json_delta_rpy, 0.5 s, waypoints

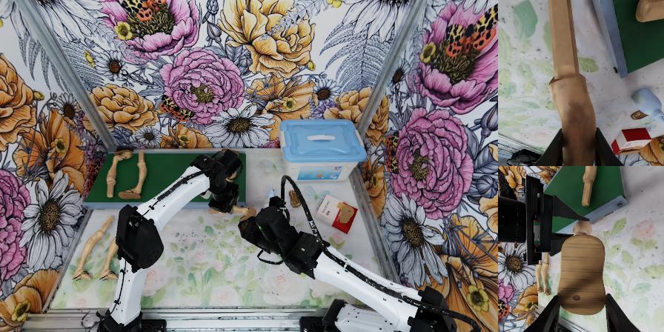R 245 -46 198, 58 54 -61, -10 -69 -71, 43. L 350 8 137, 3 -24 -97, 89 -44 13, 29. Camera -104 -49 901, 65 -1 -76, -1 -100 0

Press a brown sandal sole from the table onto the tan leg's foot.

{"right": {"position": {"x": 0.6, "y": 0.5, "z": 1.1}, "rotation": {"roll": 0.3, "pitch": -0.3, "yaw": 0.3}, "grip": 0.62}, "left": {"position": {"x": 0.1, "y": 0.7, "z": 1.3}, "rotation": {"roll": 0.0, "pitch": -0.3, "yaw": -0.1}, "grip": 0.00}}
